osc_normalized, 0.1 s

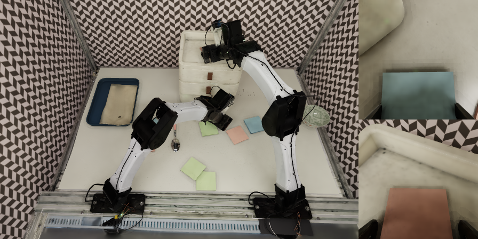R 571 -58 256, 75 32 -59, 39 -92 0, 93. L 385 -105 16, 41 -36 -84, -66 -75 0, 76. Camera -198 47 859, 57 4 -82, 3 -100 -2

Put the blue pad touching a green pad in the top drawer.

[-0.002, -0.003, 0.002, 0.000, 0.000, 0.000, -1.00, -0.041, 0.084, 0.027, 0.001, 0.001, 0.029, 0.24]
